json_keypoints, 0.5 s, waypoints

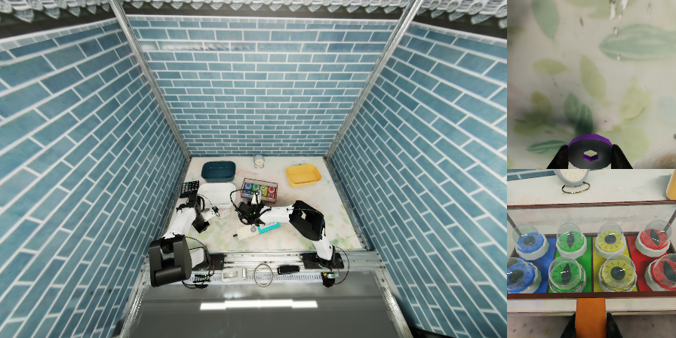R 328 25 60, 86 -18 -49, -20 -98 0, 20. L 169 338 35, 1 1 -100, -71 -71 -1, 34. Camera -107 61 891, 63 -1 -77, -1 -100 1
{"right": {"points": [225.1, 45.7, 118.3, 331.8, 44.2, 60.0, 323.8, 5.1, 59.9]}, "left": {"points": [168.5, 336.6, 155.3, 150.5, 318.8, 35.0, 188.4, 356.7, 35.7]}}

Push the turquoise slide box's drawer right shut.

{"right": {"points": [224.0, 46.6, 119.1, 333.0, 57.6, 60.3, 319.8, -6.3, 59.9]}, "left": {"points": [168.7, 336.7, 155.3, 153.3, 321.7, 35.1, 185.4, 353.8, 35.5]}}
